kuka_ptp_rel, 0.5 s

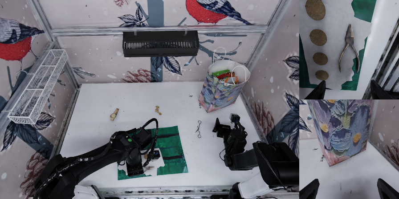R joints -1 89 11 67 13 1, 359 -343 106, 95 -22 -20, -23 -97 0, 93. L joints -47 79 50 -57 3 31, 152 130 71, 2 -7 -100, -98 -20 0, 71. Camera -123 64 886, 64 0 -77, -2 -100 -1

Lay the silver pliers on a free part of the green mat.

L: PTP_REL {A1 -2.42, A2 1.75, A3 1.04, A4 -0.91, A5 -0.91, A6 -0.37}
L: GRIP(69.9)
